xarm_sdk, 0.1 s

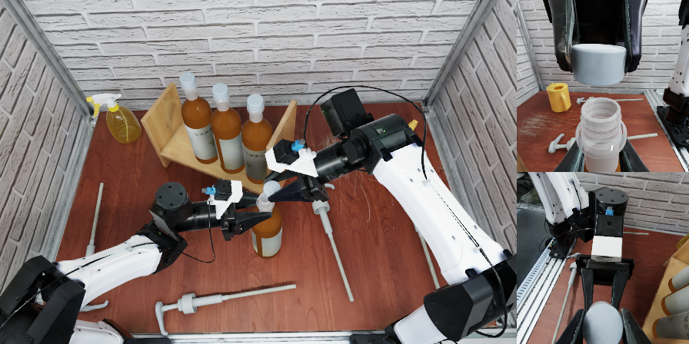R 257 -38 325, -15 87 -47, 98 19 4, 31. L 254 -19 248, 10 -99 0, -99 -10 -1, 29. Camera -49 -22 892, 52 2 -86, -2 -100 -3
right.set_servo_cartesian([256.6, -38.0, 325.1, 175.4, -61.8, 105.0])
right.set_gripper_position(296)
left.set_servo_cartesian([254.0, -19.2, 247.8, -88.7, -89.6, -175.6])
left.set_gripper_position(276)

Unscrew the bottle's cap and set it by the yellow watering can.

right.set_servo_cartesian([253.3, -41.0, 333.8, 181.6, -63.5, 100.4])
right.set_gripper_position(0)
left.set_servo_cartesian([249.1, -20.2, 246.8, -193.4, -89.5, -72.3])
left.set_gripper_position(0)
